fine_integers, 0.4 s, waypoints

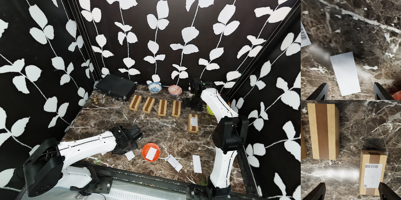R 443 -223 127, 18 2 -98, -8 -100 -3, 75. L 183 148 50, 20 2 -98, 46 -88 8, 69. Camera -61 19 797, 64 2 -77, 7 -100 3
44251,-22297,12720,-30994,1324,-2760,7479,18320,14801,5017,30018,7535,3024,6923

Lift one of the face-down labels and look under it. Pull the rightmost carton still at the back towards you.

47711,-18372,10745,-31209,1782,-3169,7506,17558,14997,4161,29890,9759,522,6992
